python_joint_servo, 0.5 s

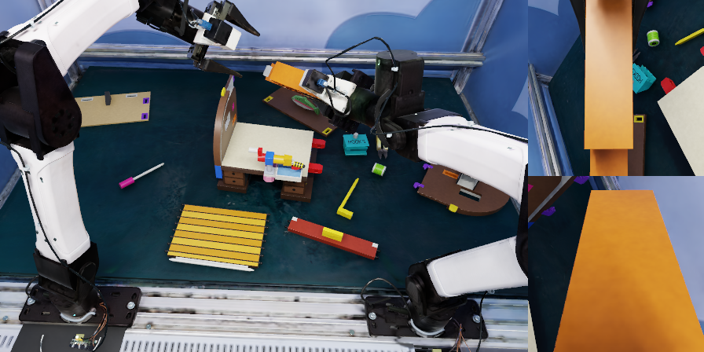R joints 21 67 41 10 -15 -54, 346 -126 231, 77 57 -30, 57 -38 73, 38. L joints -20 106 112 -60 51 105, 361 30 304, 6 -86 -51, -57 39 -72, 77. Camera -296 -34 686, 67 3 -74, 4 -100 0
right.servo_j([0.364, 1.171, 0.718, 0.168, -0.264, -0.950])
right.gripper.move(0.038)
left.servo_j([-0.342, 1.851, 1.949, -1.042, 0.897, 1.840])
left.gripper.move(0.077)

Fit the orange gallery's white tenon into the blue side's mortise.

right.servo_j([0.362, 1.185, 0.725, 0.196, -0.287, -0.937])
right.gripper.move(0.000)
left.gripper.move(0.078)
